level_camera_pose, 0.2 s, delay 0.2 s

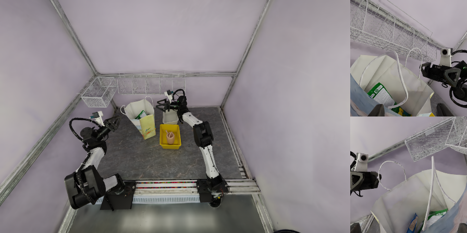R -127 595 612, -99 -11 0, -4 42 90, 93. L -374 575 468, 54 -11 83, 69 -51 -51, 50. Camera 898, 0 77 64, 100 0 0
R468649403401489500496542590093 L407644367554489583569449449050

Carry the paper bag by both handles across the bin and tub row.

R458646400400491497494543590093 L411644376554489584569449449050
